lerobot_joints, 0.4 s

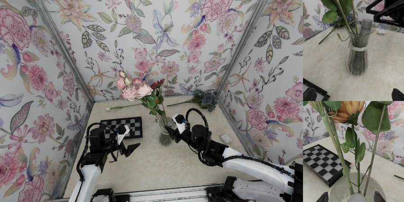R joints 47 67 40 15 10 -2, 291 -38 259, 79 58 -18, 60 -80 7, 57. L joints 0 53 34 -12 59 27, 250 161 221, 44 -86 -27, -89 -46 1, 95. Camera -78 71 832, 69 -2 -72, -7 -100 -3
{"right_j1.pos": 46.8, "right_j2.pos": 66.6, "right_j3.pos": 40.0, "right_j4.pos": 15.3, "right_j5.pos": 9.6, "right_j6.pos": -1.6, "right_grip.pos": 60, "left_j1.pos": 0.4, "left_j2.pos": 53.5, "left_j3.pos": 34.0, "left_j4.pos": -12.0, "left_j5.pos": 59.1, "left_j6.pos": 27.0, "left_grip.pos": 100}

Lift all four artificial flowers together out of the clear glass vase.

{"right_j1.pos": 63.4, "right_j2.pos": 76.9, "right_j3.pos": 48.3, "right_j4.pos": 20.6, "right_j5.pos": 47.3, "right_j6.pos": -5.6, "right_grip.pos": 67, "left_j1.pos": 0.4, "left_j2.pos": 53.5, "left_j3.pos": 34.0, "left_j4.pos": -12.0, "left_j5.pos": 59.1, "left_j6.pos": 27.0, "left_grip.pos": 100}
